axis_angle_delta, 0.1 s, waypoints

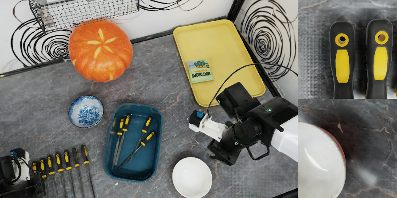R 220 -213 121, -1 31 -95, 55 -79 -26, 25. L 312 311 17, 29 0 -96, -2 -100 0, 5. Camera 148 -3 754, 41 -13 -90, -31 -95 0

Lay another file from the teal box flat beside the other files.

right position: 0.0 0.0 0.0; rotation: 0.47 0.32 -0.82 0.9; gripper: 2.6
left position: 0.1 0.3 0.1; rotation: 0.12 -0.72 0.68 0.8; gripper: 0.0
